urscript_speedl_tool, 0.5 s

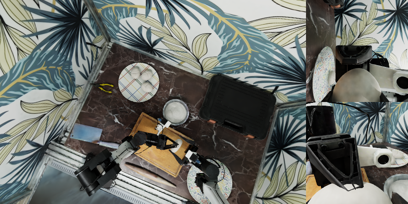R 116 762 -95, -80 1 60, 60 0 80, 80. L 110 757 -95, 98 0 -21, 0 -100 1, 51. Camera 909, 0 99 15, 100 0 0

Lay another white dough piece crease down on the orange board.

speedl(in_tool([0.000, -0.004, 0.002, 0.01, 0.00, 0.00]), a=5) # right
rq_move(105) # right
speedl(in_tool([0.002, 0.002, -0.001, 0.00, 0.00, 0.00]), a=5) # left
rq_move(136) # left
